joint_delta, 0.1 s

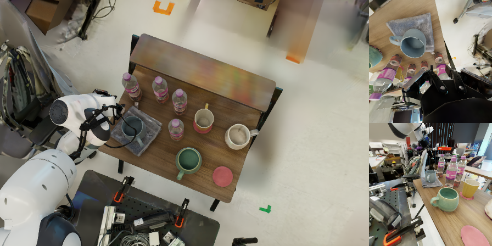R joints 50 28 -24 -119 -29 164 80, 606 287 191, 44 -10 -89, 36 93 7, 44. Camera 391 -90 1264, 22 10 -97, 40 -91 0

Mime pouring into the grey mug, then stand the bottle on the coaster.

R562547432538428510554499
